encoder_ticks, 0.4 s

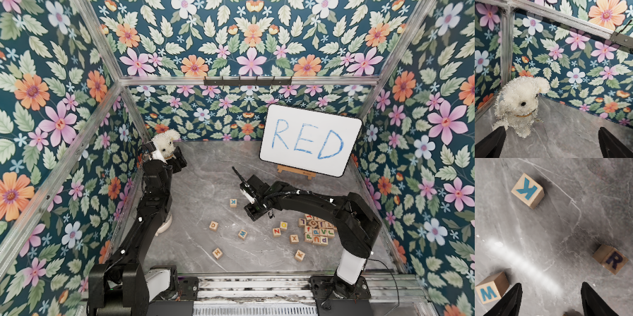R joints 49 105 73 -40 4 10, 274 -12 83, 25 19 -95, 62 -79 0, 58. L joints 1 67 43 17 -7 -18, 406 330 300, 98 14 -13, 17 -94 28, 93. Camera -122 63 907, 64 0 -77, -1 -100 0
2605,3239,2878,1593,2093,2166,58,2062,2808,2538,2242,1965,1839,93

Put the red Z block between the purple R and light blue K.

2556,3127,2756,1637,1980,1869,58,2062,2808,2538,2242,1965,1839,93
